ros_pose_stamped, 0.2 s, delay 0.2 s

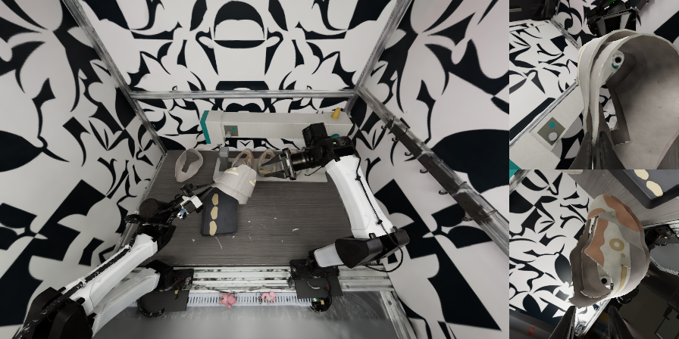R 259 -109 384, 6 92 -40, -77 -21 -61, 28. L 245 86 325, 44 -87 23, -55 -46 -70, 5. Camera -71 -41 802, 62 -5 -78, -7 -100 1
right_pose: {position: {x: 0.2585, y: -0.1091, z: 0.3840}, orientation: {x: -0.749, y: 0.371, z: 0.209, w: 0.508}}
right_gripper: {position: 0.0283}
left_pose: {position: {x: 0.2449, y: 0.0865, z: 0.3246}, orientation: {x: 0.359, y: -0.506, z: 0.775, w: 0.118}}
left_gripper: {position: 0.0055}

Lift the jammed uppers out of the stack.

right_pose: {position: {x: 0.2745, y: -0.0946, z: 0.3892}, orientation: {x: -0.732, y: 0.324, z: 0.235, w: 0.551}}
right_gripper: {position: 0.0290}
left_pose: {position: {x: 0.2338, y: 0.0692, z: 0.3376}, orientation: {x: 0.285, y: -0.518, z: 0.797, w: 0.121}}
left_gripper: {position: 0.0000}
